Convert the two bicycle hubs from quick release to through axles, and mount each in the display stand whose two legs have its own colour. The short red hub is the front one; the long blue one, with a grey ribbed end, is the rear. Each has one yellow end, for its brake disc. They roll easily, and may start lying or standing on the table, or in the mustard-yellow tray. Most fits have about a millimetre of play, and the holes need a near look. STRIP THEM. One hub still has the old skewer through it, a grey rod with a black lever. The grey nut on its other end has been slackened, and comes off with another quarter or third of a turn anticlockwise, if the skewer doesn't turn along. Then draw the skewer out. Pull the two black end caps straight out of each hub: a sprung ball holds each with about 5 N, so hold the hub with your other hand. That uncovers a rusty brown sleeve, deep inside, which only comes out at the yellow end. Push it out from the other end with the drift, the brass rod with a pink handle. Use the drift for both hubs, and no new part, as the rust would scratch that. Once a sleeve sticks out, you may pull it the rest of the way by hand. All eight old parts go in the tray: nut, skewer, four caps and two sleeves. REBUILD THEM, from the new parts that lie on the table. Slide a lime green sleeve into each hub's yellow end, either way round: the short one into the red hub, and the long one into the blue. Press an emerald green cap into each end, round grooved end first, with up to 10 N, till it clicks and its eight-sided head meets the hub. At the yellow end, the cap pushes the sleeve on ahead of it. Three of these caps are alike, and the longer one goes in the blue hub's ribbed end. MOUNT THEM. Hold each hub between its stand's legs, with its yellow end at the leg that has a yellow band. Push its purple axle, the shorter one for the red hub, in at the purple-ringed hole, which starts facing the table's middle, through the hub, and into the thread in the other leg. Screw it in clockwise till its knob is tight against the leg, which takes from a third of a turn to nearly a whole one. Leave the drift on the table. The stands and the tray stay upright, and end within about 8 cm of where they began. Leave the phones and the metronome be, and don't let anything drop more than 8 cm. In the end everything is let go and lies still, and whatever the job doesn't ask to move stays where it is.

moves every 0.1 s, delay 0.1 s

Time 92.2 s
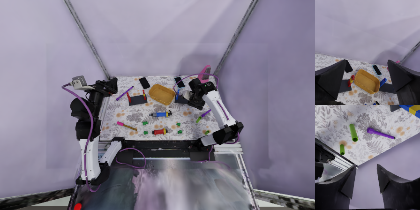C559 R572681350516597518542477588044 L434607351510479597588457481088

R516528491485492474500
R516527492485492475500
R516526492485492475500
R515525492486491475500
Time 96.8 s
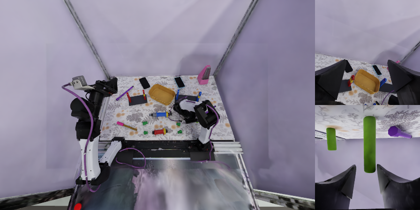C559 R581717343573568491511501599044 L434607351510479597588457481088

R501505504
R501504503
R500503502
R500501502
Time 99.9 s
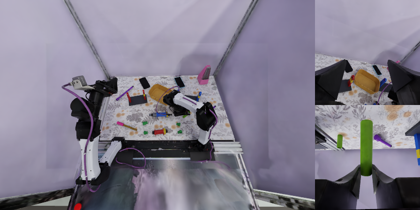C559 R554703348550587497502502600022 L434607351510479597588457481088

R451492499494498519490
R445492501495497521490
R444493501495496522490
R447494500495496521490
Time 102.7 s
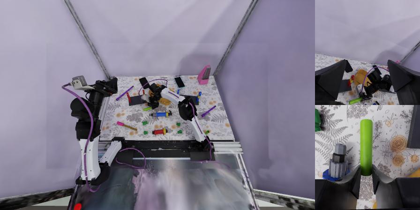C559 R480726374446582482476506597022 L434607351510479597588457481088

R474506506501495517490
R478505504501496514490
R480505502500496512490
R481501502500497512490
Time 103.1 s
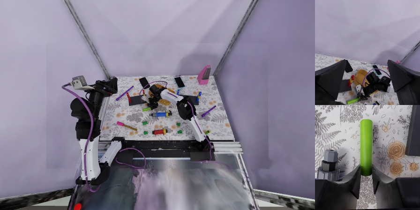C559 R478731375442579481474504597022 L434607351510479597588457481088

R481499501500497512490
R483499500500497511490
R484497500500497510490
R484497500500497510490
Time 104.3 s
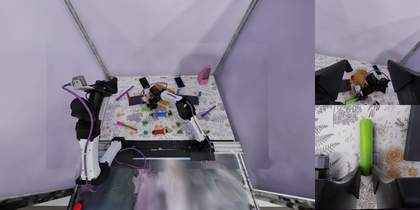C559 R475735377438577483474501596022 L434607351510479597588457481088

R490501496498498506490
R493501496498498504490
R495502496498499503490
R497502496
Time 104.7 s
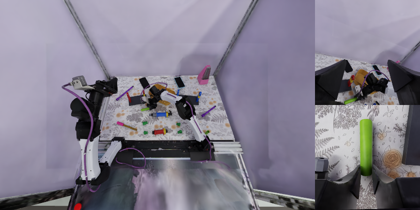C559 R474735377435574481472500596022 L434607351510479597588457481088

R498502496
R500502497
R501502497
R502502498
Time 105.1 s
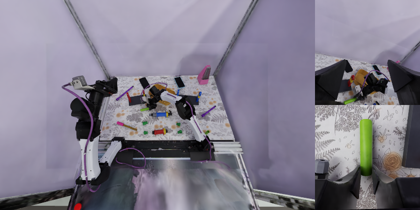C559 R473734376434572480471500596022 L434607351510479597588457481088

R502502498
R502502499500500498516
R502502499500500498516
R503502499500501498515
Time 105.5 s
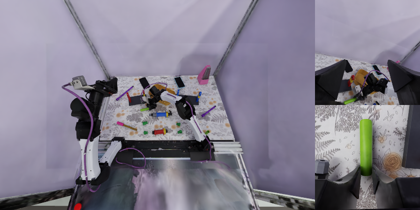C559 R472734376433572480471500596029 L434607351510479597588457481088

R504502499
R504502499
R504502499
R504502499
R504502499
R504502499
R504502499
R504502499
R504502499
R504502499
R504502499
R504502499
R504492499
R504482499
R505466496499501496525
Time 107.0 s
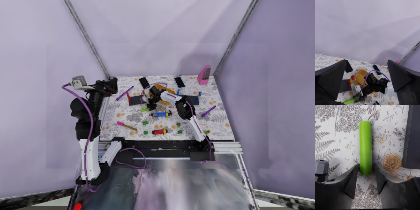C559 R472734376433572480471500596037 L434607351510479597588457481088

R506450494500502494525
R512431492501504489518
R515417491503506486500
R512426492504505489500
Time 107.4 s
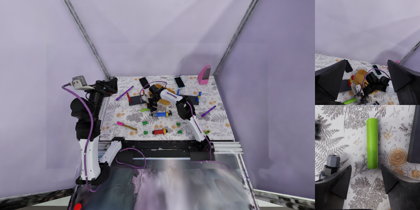C559 R475729374440576477473507596062 L434607351510479597588457481088

R521434488504507485500
R530445482503508481500
R537453481505510477500
R539459481507510476500
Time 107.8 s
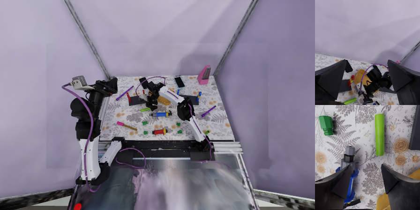C559 R480718370453585478478513597062 L434607351510479597588457481088

R542475481508510475500
R542483484510509477500
R535483490510507483500
R529485496511506486500
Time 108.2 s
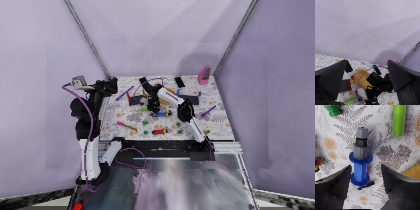C559 R490720363476595481488517598062 L434607351510479597588457481088

R521483501512505490500
R519484501512504491500
R515482502512503494500
R510479504512503497500
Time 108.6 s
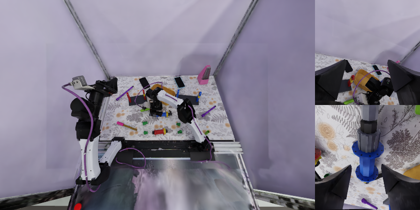C559 R499724359491598482493517598062 L434607351510479597588457481088

R505475506511503500500
R504472507511502500500
R504470506511502500500
R506470505511502499500
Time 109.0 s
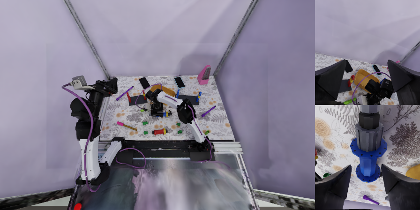C559 R501726359497599485496514599062 L434607351510479597588457481088

R507470503511502498500
R507470503511502498500
R506470504510501500500
R504471504509501501500
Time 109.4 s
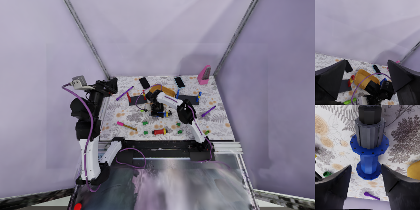C559 R503726358502599488497512599062 L434607351510479597588457481088

R502470505508501502500
R500471506508501503500
R500471506508501503500
R500471505507501503500
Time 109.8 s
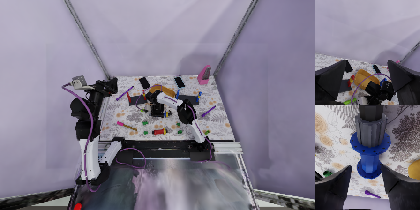C559 R504726358503599490497511599062 L434607351510479597588457481088

R499472505507500503500
R499478503505500503500
R498486503503500502500
R497495502
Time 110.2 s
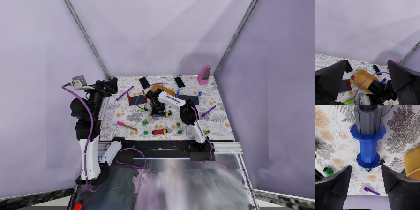C559 R504719359501600495497505600062 L434607351510479597588457481088

R497500502
R497502502
R498503501
R499504501
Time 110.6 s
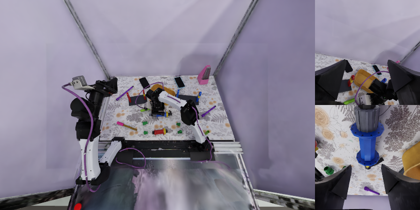C559 R504718359500600496498504600062 L434607351510479597588457481088

R500505500
R500505500
R500505500
R500505500
R500505500
R500505500
R500504500
R500503500
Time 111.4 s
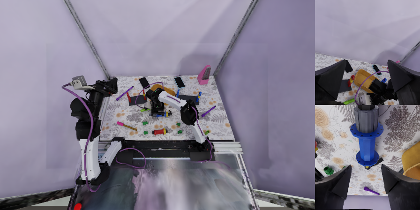C559 R504718359500600496498504600062 L434607351510479597588457481088

hold
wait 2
R500508501
R500516501
R501524500
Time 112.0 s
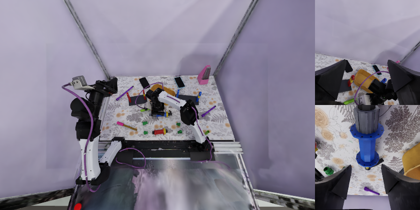C559 R504719359500600496498504600062 L434607351510479597588457481088

R502529498
R502528499
R501524500
R501520499
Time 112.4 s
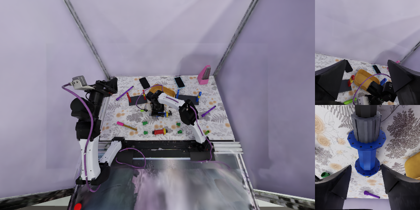C559 R504725359500600495498505600062 L434607351510479597588457481088

R502517498
R502515498
R503515498
R503516497
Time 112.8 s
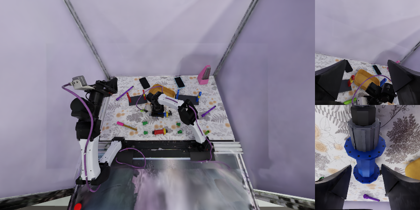C559 R503729360499600496498504600062 L434607351510479597588457481088

R504516496
R504513496
R504510496
R504508497
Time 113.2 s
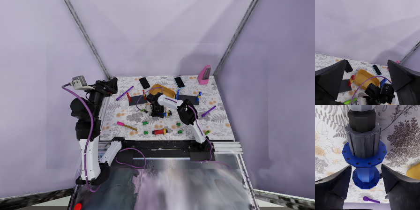C559 R503731360499600496498504600062 L434607351510479597588457481088

R504507496
R505507496
R505507495
R505506496
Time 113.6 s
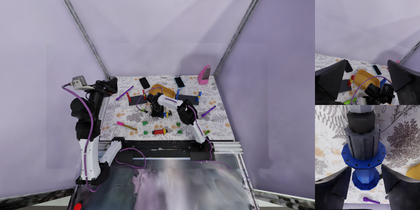C559 R503732360499600496498504600062 L434607351510479597588457481088

R503503497
hold
hold
hold
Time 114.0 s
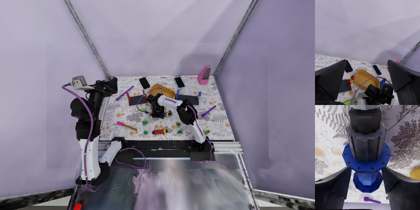C559 R504733359500600495498505600062 L434607351510479597588457481088

R500500500500500500460
R500500500500500500460
R500500500500500500460
R500500499500500500467
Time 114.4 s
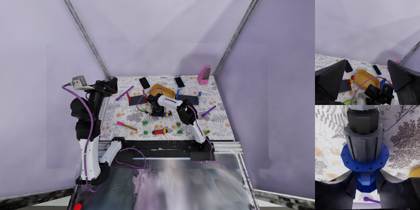C559 R504733359501600496498504600034 L434607351510479597588457481088

R500500499500500500467
R500500499500500500467
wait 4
R500491499 L507509499503502505500
R500481499 L515519498505503509500
